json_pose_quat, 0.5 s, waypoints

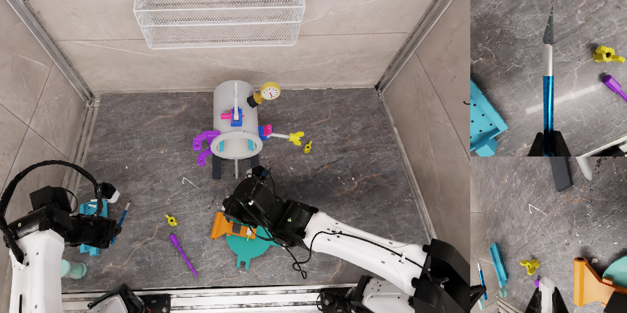R 251 41 129, 40 57 -71, -22 -70 -68, 10. L 194 345 111, 20 -25 -95, -27 -94 19, 7. Camera 33 30 838, 45 -2 -89, -4 -100 0
{"right": {"position": [0.251, 0.041, 0.129], "rotation": [0.346, -0.908, 0.181, -0.153], "gripper": 0.010}, "left": {"position": [0.194, 0.345, 0.111], "rotation": [0.114, 0.979, -0.124, 0.116], "gripper": 0.007}}

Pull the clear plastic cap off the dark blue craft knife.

{"right": {"position": [0.268, -0.097, 0.083], "rotation": [0.164, -0.967, 0.032, -0.193], "gripper": 0.000}, "left": {"position": [0.207, 0.461, 0.082], "rotation": [-0.005, 0.990, -0.024, 0.136], "gripper": 0.000}}
